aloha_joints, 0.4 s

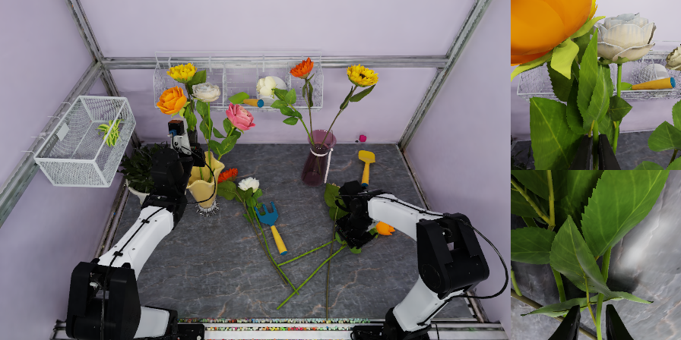R joints 14 98 58 -49 0 73, 277 -232 23, 2 1 -100, -86 -52 -2, 26. L joints -8 78 53 27 -2 -1, 453 243 336, 99 -12 4, -12 -99 2, 4. Camera -139 64 889, 64 0 -77, 0 -100 0
[-0.138, 1.366, 0.933, 0.479, -0.029, -0.010, 0.05, 0.251, 1.705, 1.015, -0.863, 0.007, 1.268, 0.30]

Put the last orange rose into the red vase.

[-0.136, 1.377, 0.923, 0.496, -0.028, -0.015, 0.00, 0.249, 1.722, 1.003, -0.859, 0.000, 1.266, 0.29]
